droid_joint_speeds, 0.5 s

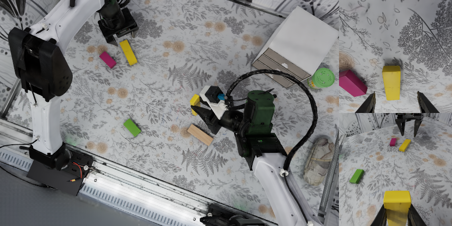R joints 21 91 46 1 -48 -27, 306 -54 122, 19 87 -46, 96 -27 -12, 29. L joints -4 136 121 -79 9 -50, 450 254 58, -6 -11 -99, 73 -69 4, 59. Camera 159 -21 768, 14 6 -99, 35 -94 0

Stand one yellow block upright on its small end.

[-0.04, 0.73, 0.01, 0.93, -0.24, 0.14, 0.82, 0.00, 0.00, 0.00, -0.01, -0.01, 0.00, 0.38]
